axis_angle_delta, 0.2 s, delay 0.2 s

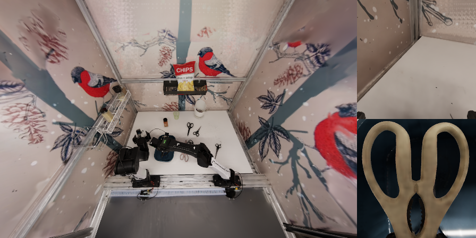R 247 184 78, 43 13 -89, -13 -97 -20, 32. L 354 396 117, 88 43 -20, 43 -90 -3, 86. Camera -120 59 894, 64 0 -77, -1 -100 -1

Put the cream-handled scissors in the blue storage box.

right position: 0.6 -1.2 -4.4; rotation: -0.96 0.00 -0.27 7.3; gripper: 0.0
left position: 0.0 0.0 0.0; rotation: 0.39 -0.86 0.32 0.1
